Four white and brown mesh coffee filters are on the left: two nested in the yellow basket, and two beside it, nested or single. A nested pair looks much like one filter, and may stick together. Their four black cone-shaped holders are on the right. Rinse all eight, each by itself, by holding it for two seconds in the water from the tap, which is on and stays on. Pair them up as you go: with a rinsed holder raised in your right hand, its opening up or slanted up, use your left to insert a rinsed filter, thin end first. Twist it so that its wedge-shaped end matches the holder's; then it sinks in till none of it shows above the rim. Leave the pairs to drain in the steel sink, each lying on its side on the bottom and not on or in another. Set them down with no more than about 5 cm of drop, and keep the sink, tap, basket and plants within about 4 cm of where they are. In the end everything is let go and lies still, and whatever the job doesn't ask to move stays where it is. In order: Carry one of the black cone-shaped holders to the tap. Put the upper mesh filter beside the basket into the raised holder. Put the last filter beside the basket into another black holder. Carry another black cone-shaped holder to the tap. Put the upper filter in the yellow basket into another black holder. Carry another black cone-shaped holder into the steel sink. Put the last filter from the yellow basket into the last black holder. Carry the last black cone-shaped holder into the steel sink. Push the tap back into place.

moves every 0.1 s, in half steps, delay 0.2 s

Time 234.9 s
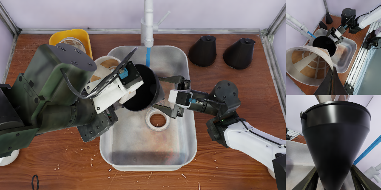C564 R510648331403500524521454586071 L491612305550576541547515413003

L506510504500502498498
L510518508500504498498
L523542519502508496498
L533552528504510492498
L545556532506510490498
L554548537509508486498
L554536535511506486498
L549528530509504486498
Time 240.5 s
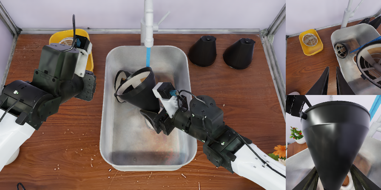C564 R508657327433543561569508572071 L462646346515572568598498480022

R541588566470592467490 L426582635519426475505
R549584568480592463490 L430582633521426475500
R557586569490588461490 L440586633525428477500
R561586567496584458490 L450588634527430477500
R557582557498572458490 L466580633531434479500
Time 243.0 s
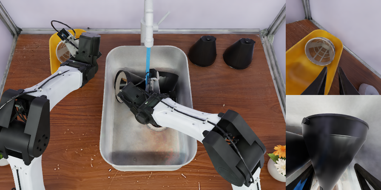C564 R520693350535568564593465486093 L444683395468555577577467555028

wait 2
R498496496 L498504510500500496500
R494490492500496502500 L495510520
R487470479502490506500 L490522542500500492500
R477448467504484508500 L483540559500500490500
R470410449507474514500 L475552559498498492500
R457374436511466523500 L476554553496500494500
R467354432511462531500 L486540539
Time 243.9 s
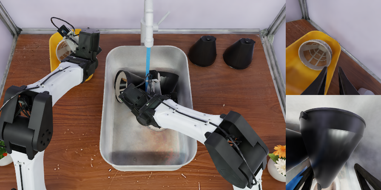C564 R520688345531568566593466491093 L442687403469555577575464556028

R483348437510462535500 L494526534
R520366459508468536500 L497518522
R543382476506474538500 L497516514
R570414509506484538500 L496516508
R590436540506494540500 L496516506
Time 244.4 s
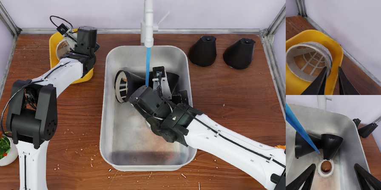C564 R525660337507566575599487503093 L441690408470555578574462556028

R595468562510498539500 L496516506
R589484574514498539500 L496516504
R580498584524496535500 L498510502498502500471
R572496593532494534500 L500504500500502500471
R563500603545488528500 L502498500500500500490
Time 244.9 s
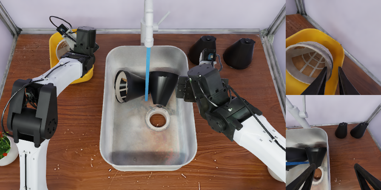C564 R553660350505564576599505489093 L440692408470556577574463555006

R555502615553484522500 L504502496
R538520622559478513500 L505492488
R524524627566474505500 L505482480
R504522630574470495500 L508458460
R494516632583468490500 L511434438
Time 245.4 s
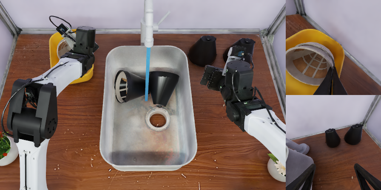C564 R571677370503551586598515488093 L440691408471556577575463555003

R480508623587468484500 L512408422
R475496615591470480500 L518384421
R469458599587472480500 L517388433508498498498
R470432579581476482500 L509406438506498500498
R474410545565480487500 L500446454
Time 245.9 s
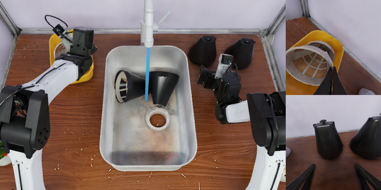C564 R572701389497529596600509501093 L442679398472557577575462554003

R477412525550484490500 L496474466498494504498
R480428507534488494500 L497486474498494504498
R482446503524488495500 L499486478
R482460501518490495500 L499482482
R482466499514490495500 L499482484
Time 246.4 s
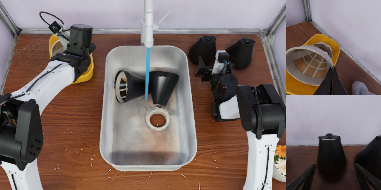C564 R571695395494507600600504506093 L442675394472557577575463555003

R484468499514490497500 L499480484
R484470499514490497500 L499480486
R486472499512492497500 L498478490
R488480499508494498500 L498484496
R492488502506496498500 L498496498
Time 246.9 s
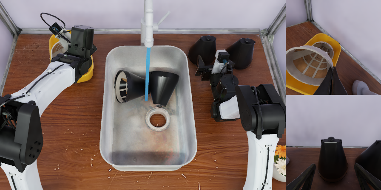C564 R570692395491503600600502509093 L442672392470556577574463556003

R496494502 L500506500
L502508500
R500504500 L502506502
R500508498 L502506502
R500508498 L502504502
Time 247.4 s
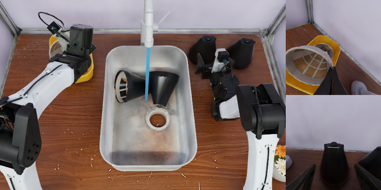C564 R569690396489499599599501511093 L442672392470556577574463556003

R500508498 L502504502
R500508498 L502504502
R502506500 L502504502
R502506500 L502504502
R502504500 L502504502
L502504502
L502504502
L502504502
L502504502
L502504502
L502504502
R498504510 L508492498498504500498
R497502522 L514478495498506502498
R494500548500496502500 L531446483496514508498
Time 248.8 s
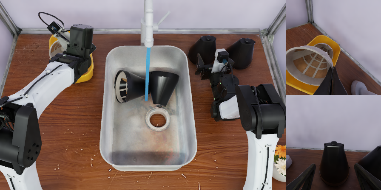C564 R569691396489500599599501511093 L442672392470556577574464556003

R491496568504496502500 L547412472495522512498
R489498572502494502500 L564378453495530516498
R489504566500494502500 L573350435495536518498
R490508546498494502500 L578346417495542520498
R494508534 L577360403493546522498
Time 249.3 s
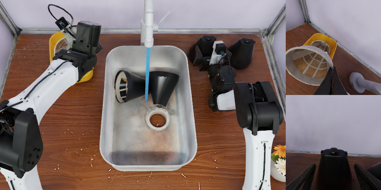C564 R568690407488497599599501512093 L453662387476559577583471548003

R495506520 L577396387487550523498
R497502512 L580422380485554523498
R500498506 L582444372485558523498
R500494506 L584454366485560523498
R500494504502498502460 L584470364487562521498
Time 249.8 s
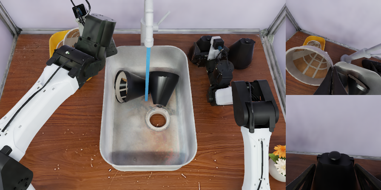C564 R567692411487499599599501513093 L472642369495561579597483520003

R500494504502498502460 L584490364487564523498
R500498502500498502460 L590514372485566525498
R502496502500500500460 L596526382485568527498
R502496500500500500460 L604534417485566529498
L607536445487562531498
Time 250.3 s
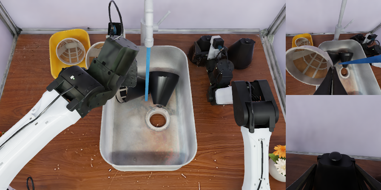C564 R567691412486499599599501514086 L494639345518568571598495479003

R502482496 L597530488489550532498
R500466492 L584524512491540530498
R501434484 L547510514495526522498
R501402474 L520500509497516514498
R501374470 L498496496498510508498
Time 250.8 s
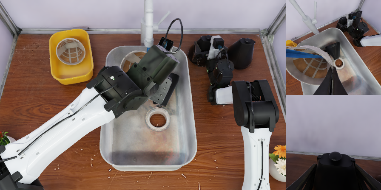C564 R567691411485500599599502515086 L515645342526576559587508451003

R501352472510500500490 L496492496498508504498
R501374476510500500490 L498496496498506502498
R501410480506500500490 L498496498
R501454484 L500496500
R501480488 L500496500
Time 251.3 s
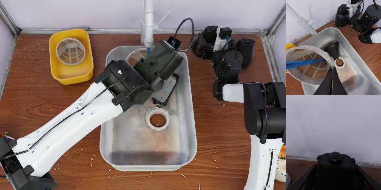C564 R567671407485498599599502515086 L515645341525578557585511448002

R501482488 L500494502
R500472490 L500496502
R500468490
R500466490506502498490
R500466490506502500490
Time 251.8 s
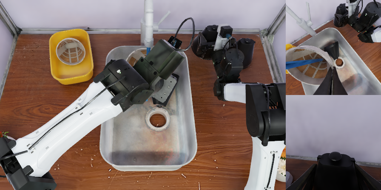C564 R567673407485501599599502515086 L515644341526578557584511447002

R500468494508502500490
R500478496
R500492498
hold
hold
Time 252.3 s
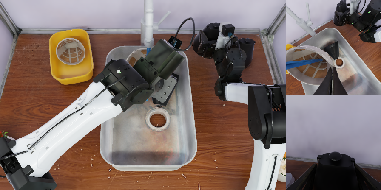C564 R567669406485499599599502515086 L515644341527578557584510446002

hold
hold
hold
hold
R500504502
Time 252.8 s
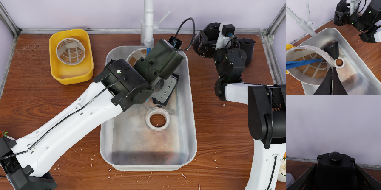C564 R567668406485498599599502515086 L515644341526578557584511446002

R502506502
R500506502
R498492496494498504490
R496480492490496510490
R493448480475494523490
R487416469466492536490
R480394459454490550490
R476398453441490557490
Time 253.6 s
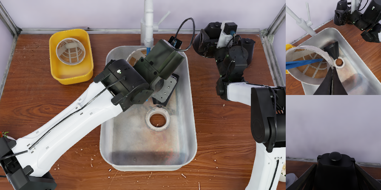C564 R567658403485504599598513514086 L515644341526578557584511446002

R470430455429492563490
R466458454419494564490
R460492450411496566490
R454512446407498564490
R447526437405502562490
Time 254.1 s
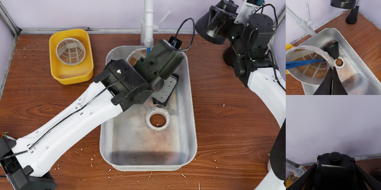C564 R564634396478526594586551506085 L515644341526578557584511446002

R441530431405504562490
R435544427405508558490
R431568427401510556490
R423596422396514551490 L493500488
R418608416394516549490 L483498477498500498498
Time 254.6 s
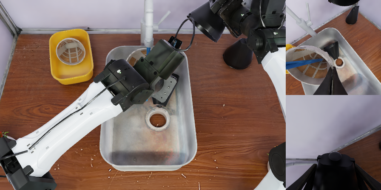C564 R556626389469550580565573480085 L515644341526578557584511446002

R408610404394518543490 L462486448494502496498
R405608394396520539490 L444458421492502490498
R397610387398520533490 L425418398493504484498
R391612381401520529490 L413398384491504482498
R391610383407518522490 L407398380489504485498
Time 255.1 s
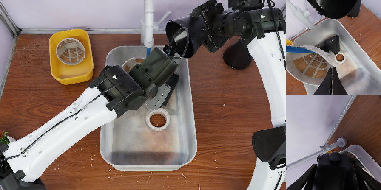C564 R539639377458576550542565437085 L508645333526581552583509446002

R393604383413518518490 L407412380482504489498
R412588402427516511490 L411426384480504495498
R432574415438512507490 L417426386480504495498
R461560440452510504490 L430438403482504495498
R480550455462506500490 L442452413486506495498
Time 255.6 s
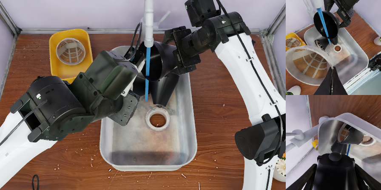C564 R519653360452585520530537412085 L491624314533581548583498445002

R492540466472504499490 L461474438488504497498
R495536470476502499490 L476490455490504500498
R495534470478500497490 L489494469494504500498
R493528474480498499490 L493494476
R493524474482496499490 L497490480
